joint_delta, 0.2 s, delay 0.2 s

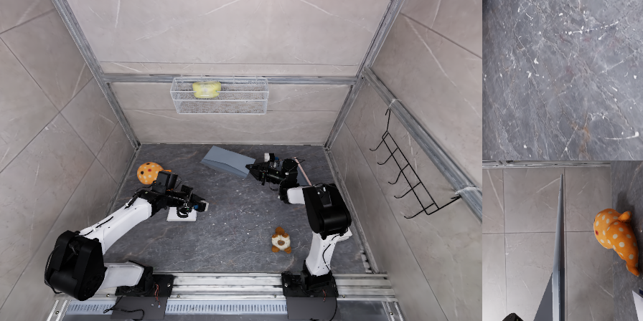R joints 12 108 50 57 -55 90, 421 -81 191, 40 91 -1, -3 0 -100, 5. L joints -18 75 45 -22 33 89, 285 116 139, 32 -68 -66, -77 22 -60, 5. Camera -141 -40 894, 65 -1 -76, 0 -100 1

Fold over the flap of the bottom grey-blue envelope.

R500500500500500500495 L460631651487518527498
